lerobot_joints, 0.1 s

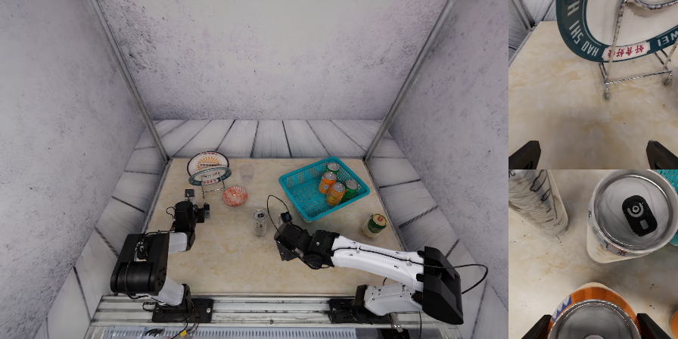R joints 62 77 51 -41 22 35, 201 -72 121, 51 14 -85, 34 -94 5, 66. L joints 1 88 24 35 -5 0, 384 325 81, 87 9 -48, 8 -100 -6, 88. Camera -125 53 898, 66 1 -75, 0 -100 -1
{"right_j1.pos": 61.5, "right_j2.pos": 77.1, "right_j3.pos": 51.2, "right_j4.pos": -40.6, "right_j5.pos": 22.1, "right_j6.pos": 35.2, "right_grip.pos": 74, "left_j1.pos": 0.7, "left_j2.pos": 87.8, "left_j3.pos": 24.1, "left_j4.pos": 34.6, "left_j5.pos": -5.1, "left_j6.pos": 0.5, "left_grip.pos": 100}

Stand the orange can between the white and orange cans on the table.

{"right_j1.pos": 61.4, "right_j2.pos": 76.0, "right_j3.pos": 47.7, "right_j4.pos": -30.5, "right_j5.pos": 22.7, "right_j6.pos": 33.5, "right_grip.pos": 69, "left_j1.pos": 0.7, "left_j2.pos": 87.8, "left_j3.pos": 24.1, "left_j4.pos": 34.6, "left_j5.pos": -5.1, "left_j6.pos": 0.5, "left_grip.pos": 100}
